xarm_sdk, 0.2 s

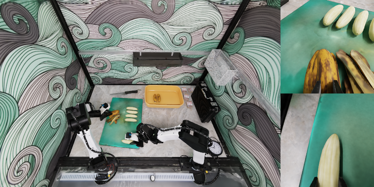R 141 125 29, -3 74 -67, 100 3 -1, 25. L 372 312 40, 34 -79 -50, -92 -40 1, 15. Camera -134 62 892, 65 0 -76, 0 -100 0
right.set_servo_cartesian([140.7, 125.2, 28.9, -179.4, -47.9, 91.2])
right.set_gripper_position(226)
left.set_servo_cartesian([372.4, 312.2, 39.7, 179.2, -59.8, -66.0])
left.set_gripper_position(134)

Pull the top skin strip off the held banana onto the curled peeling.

right.set_servo_cartesian([138.5, 126.4, 31.8, -179.0, -48.4, 91.6])
right.set_gripper_position(212)
left.set_servo_cartesian([372.4, 312.0, 42.0, 179.7, -59.8, -66.5])
left.set_gripper_position(113)
